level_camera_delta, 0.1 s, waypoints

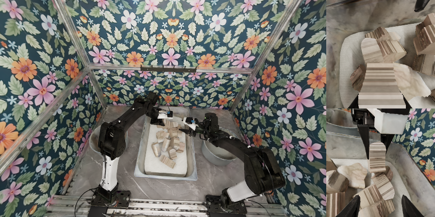R 132 662 485, -83 33 45, 34 -33 88, 56. L 11 682 524, 56 82 8, -14 19 -97, 36. Camera 865, 1 72 69, 100 -1 0

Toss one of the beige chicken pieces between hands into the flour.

R490494503506498507500 L515479493507517484498
